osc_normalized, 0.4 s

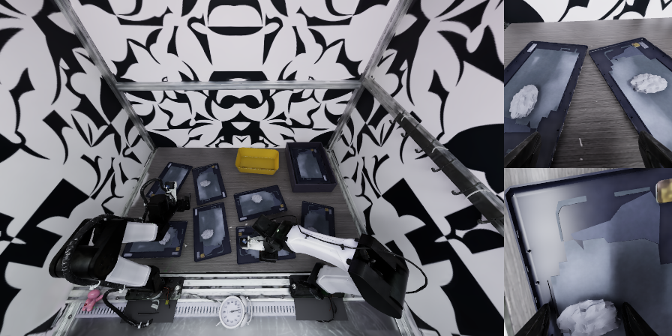R 128 -107 18, 1 24 -97, 100 -5 0, 69. L 374 295 52, 88 -3 -47, -4 -100 -2, 94. Camera -49 -55 801, 62 -1 -78, -1 -100 1

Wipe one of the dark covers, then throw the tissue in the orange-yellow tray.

[0.004, -0.002, 0.000, 0.000, 0.001, -0.005, 0.46, 0.000, 0.000, 0.000, 0.000, 0.000, 0.000, -1.00]
